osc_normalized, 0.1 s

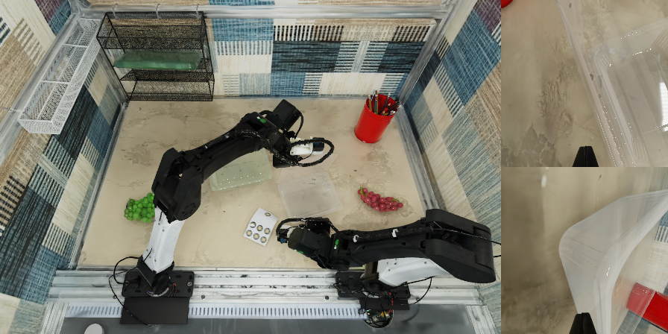R 184 -149 40, 80 3 -60, 60 5 80, 0. L 336 -97 156, 15 -52 -84, -98 4 -20, 0. Camera -186 28 925, 54 2 -84, 1 -100 -1

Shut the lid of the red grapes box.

[0.002, 0.002, 0.002, 0.000, 0.000, 0.000, 1.00, -0.060, -0.021, -0.006, 0.000, 0.000, 0.000, 1.00]
